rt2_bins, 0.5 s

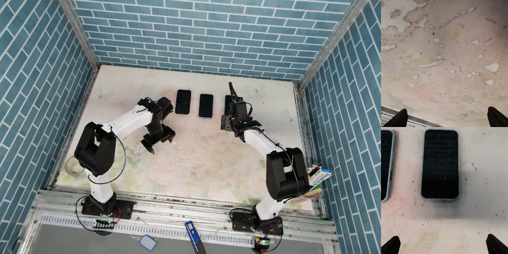R 423 -199 80, 61 -2 -79, 2 -100 4, 93. L 266 120 73, -17 -16 -97, 70 -71 -1, 89. Camera -128 -24 988, 48 3 -88, 10 -100 2

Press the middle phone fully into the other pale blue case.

0 128 128 129 128 128 128 0 128 128 128 128 128 128 11
